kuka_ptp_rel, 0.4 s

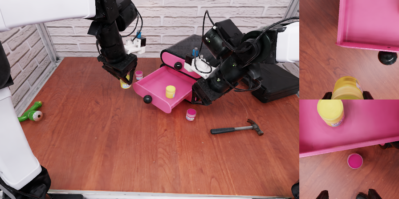R joints 34 81 60 -42 -2 -4, 280 -110 134, 35 27 -90, 61 -79 0, 43. L joints -27 100 91 -68 2 9, 329 126 167, 18 -13 -98, -60 -80 0, 33. Camera -128 33 502, 73 2 -68, 2 -100 -1

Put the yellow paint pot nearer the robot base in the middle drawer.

R: GRIP(43.9)
L: PTP_REL {A1 -3.82, A2 12.02, A3 16.21, A4 -4.40, A5 -0.40, A6 -3.35}
L: GRIP(22.0)
